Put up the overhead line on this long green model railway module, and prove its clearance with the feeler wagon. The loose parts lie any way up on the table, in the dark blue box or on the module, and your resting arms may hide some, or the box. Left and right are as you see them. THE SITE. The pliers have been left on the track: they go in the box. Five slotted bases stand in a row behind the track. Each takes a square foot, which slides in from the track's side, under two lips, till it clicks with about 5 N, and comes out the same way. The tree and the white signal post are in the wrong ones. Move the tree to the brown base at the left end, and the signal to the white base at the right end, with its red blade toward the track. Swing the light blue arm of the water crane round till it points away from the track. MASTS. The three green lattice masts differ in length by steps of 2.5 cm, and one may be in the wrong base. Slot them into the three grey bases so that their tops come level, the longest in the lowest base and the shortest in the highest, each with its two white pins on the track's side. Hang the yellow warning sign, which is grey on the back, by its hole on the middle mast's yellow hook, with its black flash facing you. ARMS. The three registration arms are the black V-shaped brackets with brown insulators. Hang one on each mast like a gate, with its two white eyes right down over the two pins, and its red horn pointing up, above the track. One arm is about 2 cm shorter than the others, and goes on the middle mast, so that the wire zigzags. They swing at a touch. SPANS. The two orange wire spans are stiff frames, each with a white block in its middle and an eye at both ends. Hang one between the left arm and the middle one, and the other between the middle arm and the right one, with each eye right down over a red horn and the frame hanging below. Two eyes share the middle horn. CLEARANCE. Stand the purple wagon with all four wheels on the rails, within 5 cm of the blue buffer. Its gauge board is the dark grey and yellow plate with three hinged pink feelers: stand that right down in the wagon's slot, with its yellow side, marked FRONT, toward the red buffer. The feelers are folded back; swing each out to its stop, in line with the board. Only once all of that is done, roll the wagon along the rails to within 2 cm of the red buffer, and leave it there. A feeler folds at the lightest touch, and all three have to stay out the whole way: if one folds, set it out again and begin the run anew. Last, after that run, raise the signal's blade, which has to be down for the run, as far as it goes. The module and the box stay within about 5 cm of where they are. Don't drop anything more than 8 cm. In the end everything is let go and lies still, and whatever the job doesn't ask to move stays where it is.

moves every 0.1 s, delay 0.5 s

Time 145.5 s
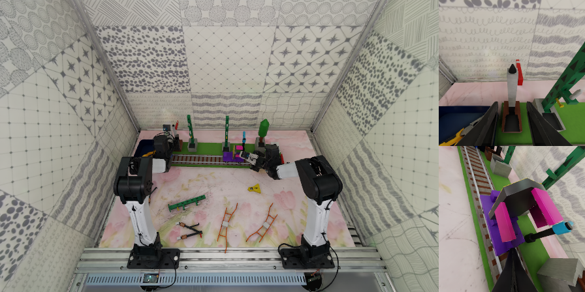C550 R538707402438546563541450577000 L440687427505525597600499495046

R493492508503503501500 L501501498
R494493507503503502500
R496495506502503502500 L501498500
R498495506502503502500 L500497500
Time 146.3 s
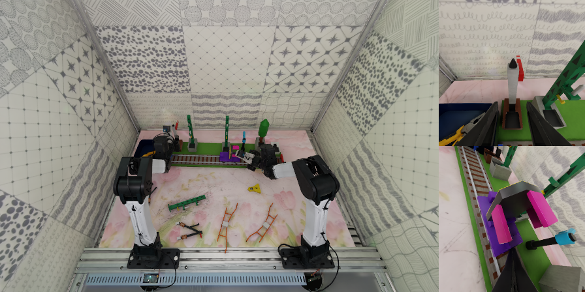C550 R534706403438546564541450576000 L440689426505526596600499495046

R499493506503502502500 L500497500
R500494505502502501500 L500498500
R500496503 L500498500
R500498502 L500498500
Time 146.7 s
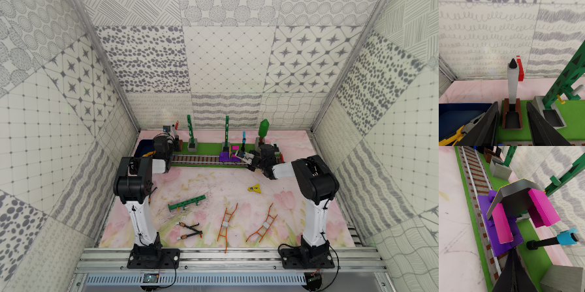C550 R534706403439546564542450576000 L440689426505526596600499495046

L500497501
L500498501
L500498501
L501498501
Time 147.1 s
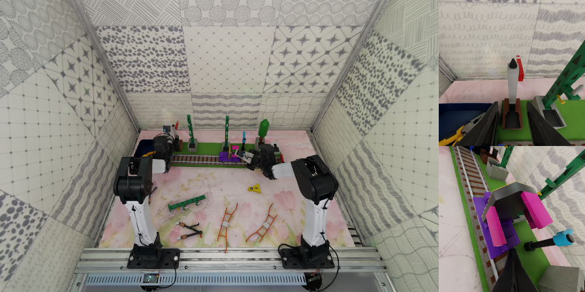C550 R533705404439544566544449574000 L440689426505526596600499495046

L502499508
L503500515
L503500516
L502504518
L501512516
L501516515
L501515513497500500500
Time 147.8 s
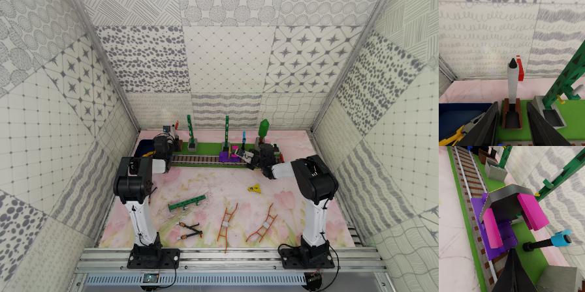C550 R533705405440544567544449574000 L440688426505526596600499495046

L501514512
L501513513
L502512514
L503513513
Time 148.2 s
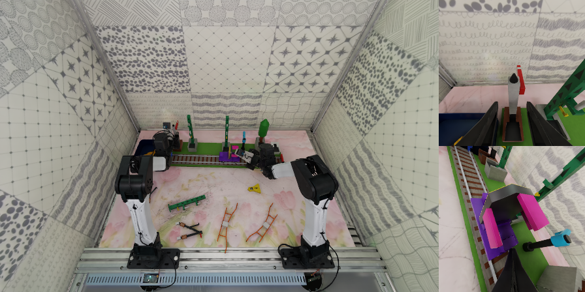C550 R533705405440544567544449573000 L440686431505523597600499495046

L502513510
L502513507497500500500
L501513505497500500500
L502512505
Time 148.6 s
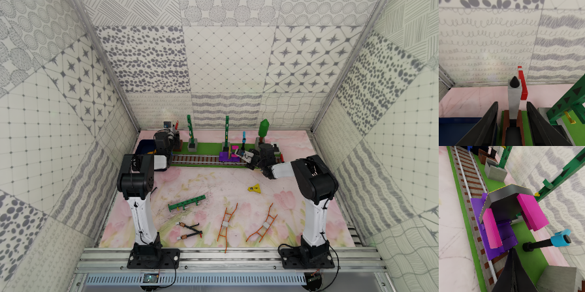C550 R533705405440544567544449573000 L440687433505523597600499495046

L502512505
L502512505
L501511504
L501507502
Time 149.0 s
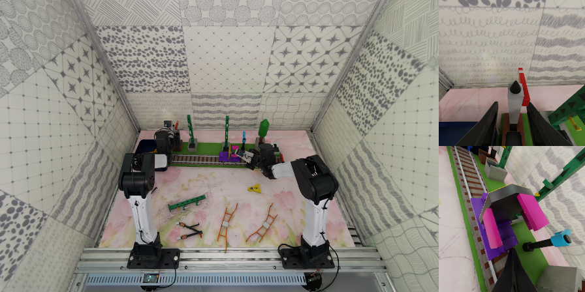C550 R533705405440544567544449574000 L440687435505523597600499495046

L501502501
hold
L500498501
hold
hold
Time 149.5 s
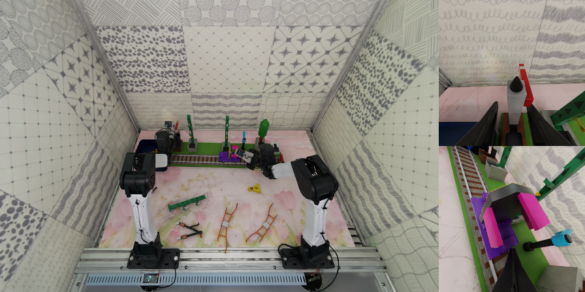C550 R533705405440544567544449574000 L440690436505525597600499495046

L500500500500500500460
L500500500500500500460
L500500500500500500474
L499499500500499500486
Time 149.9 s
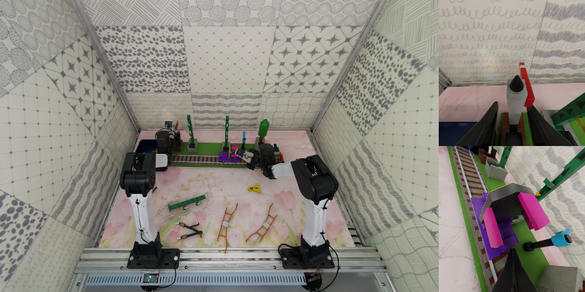C550 R533705405440544567544449574000 L440690436505526597600499495046

L499499500500499500485
L499499500500499500485
L499495502498500500490
L499491505496500500490
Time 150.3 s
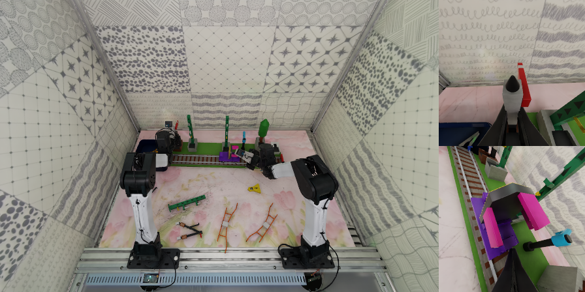C550 R533705405440544567544449574000 L440690436506526596600499494016

L499491504496500500490
L499491503
L498491500
L498491498
L498492495
L498492493
